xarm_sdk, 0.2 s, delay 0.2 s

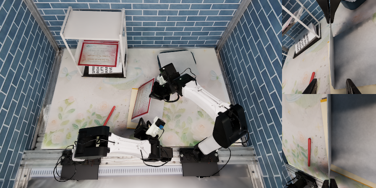R 284 -61 158, 12 56 -82, -17 -80 -57, 2. L 148 -22 141, 94 5 -34, -18 -79 -59, 40. Camera -123 17 963, 46 -3 -89, -2 -100 2
right.set_servo_cartesian([284.1, -61.2, 157.8, -145.2, 0.3, -12.1])
right.set_gripper_position(19)
left.set_servo_cartesian([147.9, -22.3, 140.6, -120.2, -47.0, -64.2])
left.set_gripper_position(368)

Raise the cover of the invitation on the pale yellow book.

right.set_servo_cartesian([284.1, -61.2, 157.6, -145.2, 0.2, -12.1])
right.set_gripper_position(0)
left.set_servo_cartesian([147.9, -22.0, 143.1, -120.6, -47.5, -63.9])
left.set_gripper_position(373)
